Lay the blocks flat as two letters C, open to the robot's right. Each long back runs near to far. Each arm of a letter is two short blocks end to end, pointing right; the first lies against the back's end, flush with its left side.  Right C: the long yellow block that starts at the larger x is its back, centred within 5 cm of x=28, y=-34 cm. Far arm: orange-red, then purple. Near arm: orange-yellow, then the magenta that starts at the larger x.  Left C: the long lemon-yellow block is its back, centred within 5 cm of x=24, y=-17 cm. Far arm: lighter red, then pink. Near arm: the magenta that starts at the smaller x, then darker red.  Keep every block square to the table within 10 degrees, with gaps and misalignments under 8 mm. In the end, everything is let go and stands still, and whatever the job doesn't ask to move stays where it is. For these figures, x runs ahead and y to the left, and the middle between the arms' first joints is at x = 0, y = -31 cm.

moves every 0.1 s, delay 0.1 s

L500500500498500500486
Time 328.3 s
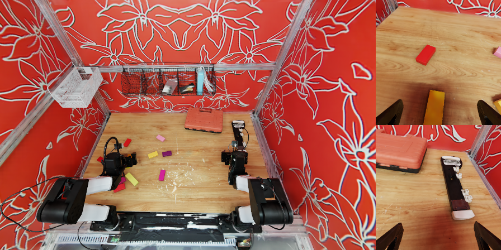C551 R561706371519544588598485486092 L402711370492551586599495512093

L500500500497500500486
L499500499490501500478
L499496501485502499485
L499492501476504499478
L498497496468505499485
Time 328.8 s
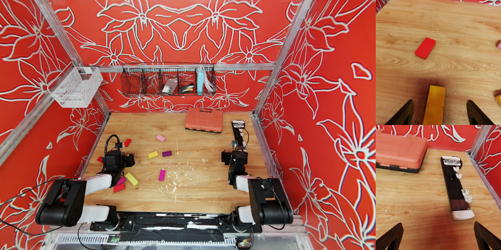C551 R561706371519544588598485486092 L402710371493561579599496512060

L498506487460507499492
L499516479455507499500
L499525472451508499500
L500526468450508499500
L499522467452508499500
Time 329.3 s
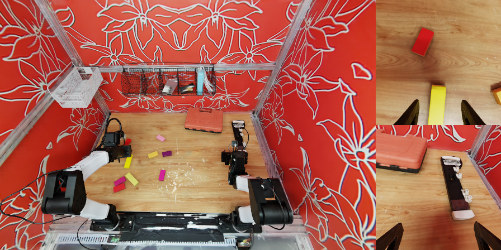C551 R561706371519544588598485486092 L402710373497592540600501505052

L499518468455507499500
L499514470463505499500
L499512471470504499500
L499508474479502499500
L499504480486502499500
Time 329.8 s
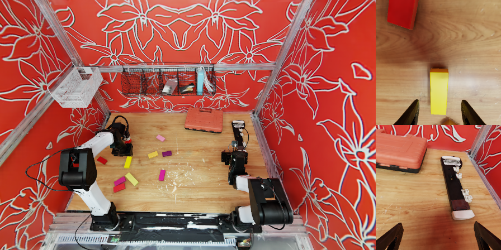C551 R561706371519544588598485486092 L402715368498600507600502499052

L498501486492501499500
L498499491495500499500
L498499494496500499500
L498499495496500499500
L499499496497500499500
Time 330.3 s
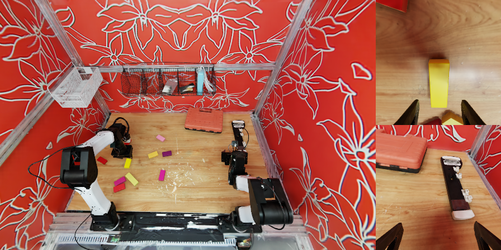C551 R561706371519544588598485486092 L401715365499600501600501498052

L499500497
L500501498
hold
hold
hold
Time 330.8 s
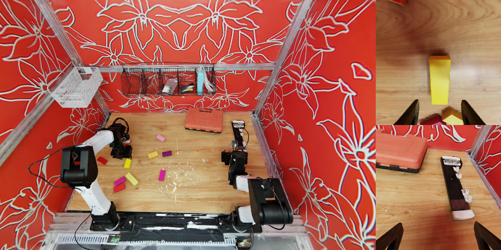C551 R561706371519544588598485486092 L401715364499600499600501498052

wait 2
L500504503
L500508505502500500500
L499516506
L499521505
L500525501
L500525497
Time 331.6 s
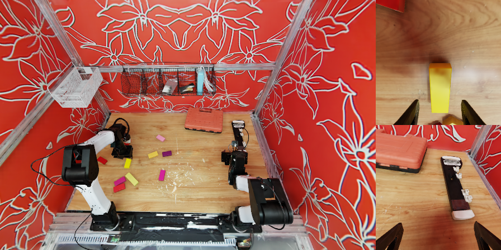C551 R561706371519544588598485486092 L401719366499600500600501498052

L500519496
L500513497500500500500
L500509497
L500507497
L500506496
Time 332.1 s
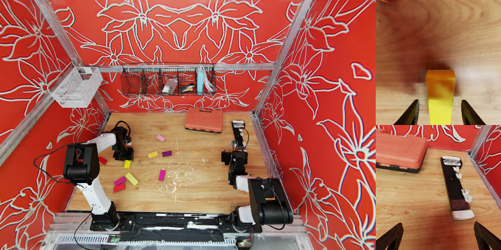C551 R561706371519544588598485486092 L401723366499600501600501498052

L501506496
L500506495
L500505496
L500503498
hold
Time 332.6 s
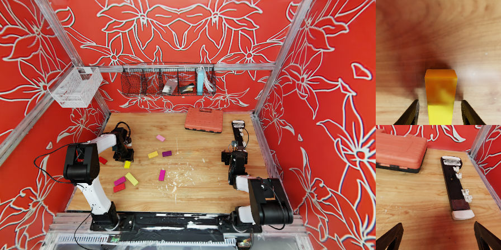C551 R561706371519544588598485486092 L401724365500600500600500498052

hold
hold
hold
hold
L500500499499500500463
L500499499500500500463
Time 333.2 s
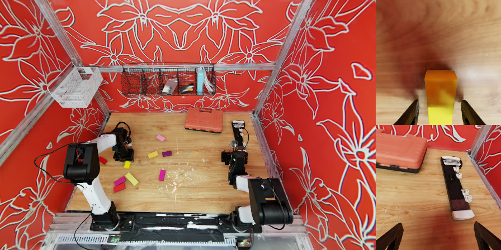C551 R561706371519544588598485486092 L401725365499600500600501498036

L500498499500500500479
L500498499500500500488
L500493499500500500488
L500488499500500500488
L502474499
L503461499
L518451499
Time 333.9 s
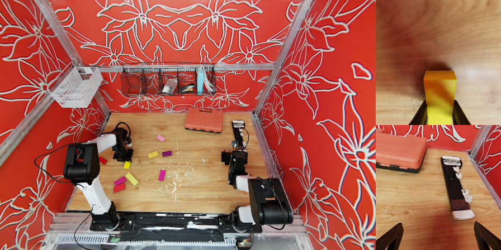C551 R561706371519544588598485486092 L401723364500600497600500498029

L532446499503500500490
L556456493
L573469487
L582481483501496500490
L583484483502494500490
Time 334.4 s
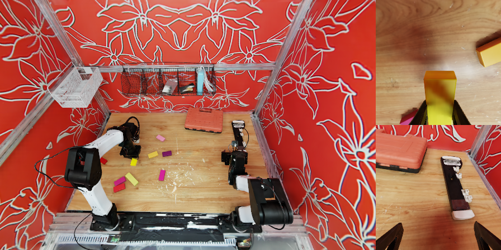C551 R561706371519544588598485486092 L422712361499600497600501491028

L583484488503492499490
L583486490503491499490
L584491490502490499490
L583495487500490500490
L581497485500491500490
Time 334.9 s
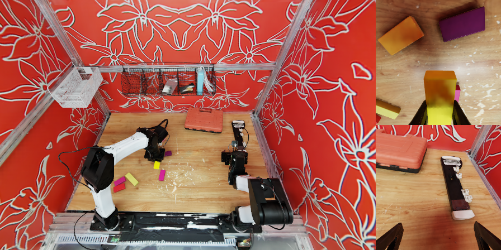C551 R561706371519544588598485486092 L461710354500600500600500491029

L579497486500491500490
L564501487500492500490
L550504489500492501490
L527508492499493501490
L512509497500493502490
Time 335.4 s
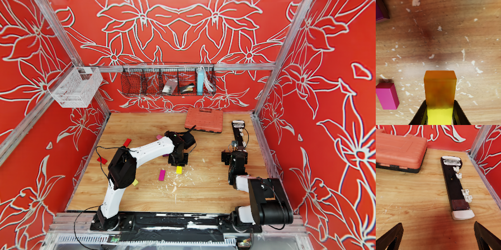C551 R561706371519544588598485486092 L485714349501600499600499494029

L503509499500494501490
L503509501501496500490
L503509500
L502508500
L502505500
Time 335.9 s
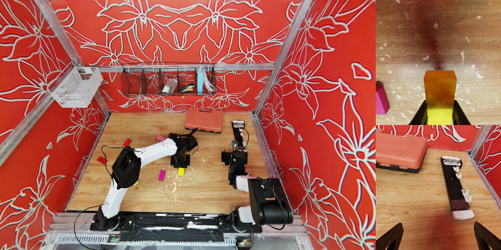C551 R561706371519544588598485486092 L485717349500600499600500496029

L502503499
L501502499
L501502499
hold
hold
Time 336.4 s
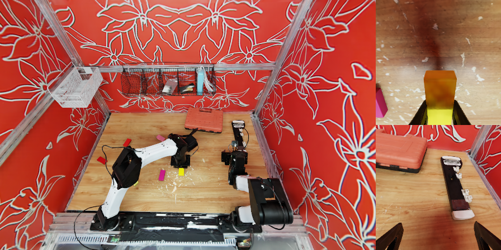C551 R561706371519544588598485486092 L485717349500600499600500497029

hold
hold
hold
hold
L501503501
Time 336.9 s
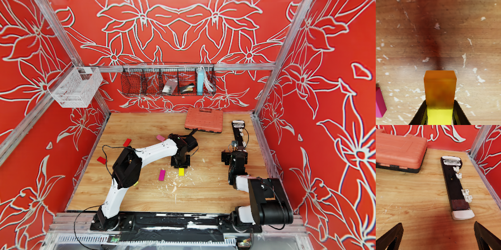C551 R561706371519544588598485486092 L485718349500600499600500499029

L502506501
L502512501
L502517500
L499516499
L499514499
L499507500
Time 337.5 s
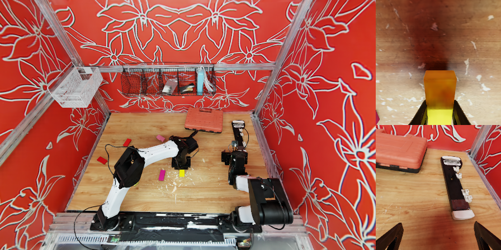C551 R561706371519544588598485486092 L485723349500600499600500499029

L501503501
hold
hold
hold
hold
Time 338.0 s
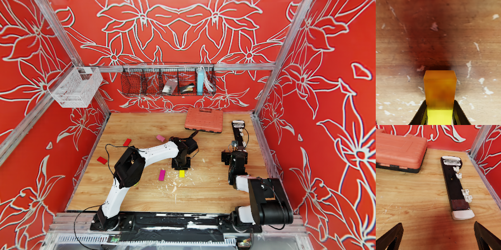C551 R561706371519544588598485486092 L485724349500600499600500499029

hold
hold
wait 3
L500499500500501500518
L499498500500501500518
L500494500500501500514
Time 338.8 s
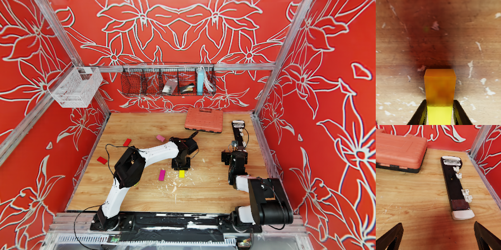C551 R561706371519544588598485486092 L485724349500600499600500499045

L500490500
L500478500
L500467500
L500459502501500499500
L499456503
